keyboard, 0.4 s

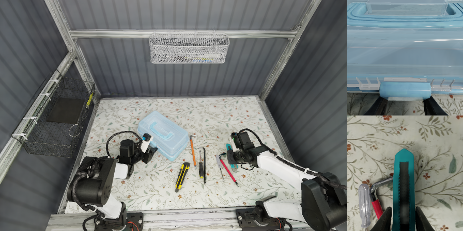R 312 832 400, -3 91 41, 100 0 8, 29. L -111 825 455, 56 45 69, 78 -1 -63, 46. Camera 879, 0 77 63, 100 -1 0

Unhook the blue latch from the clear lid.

R> a90 r12 s35 e7 x29 L> a31 s3 e7 x11
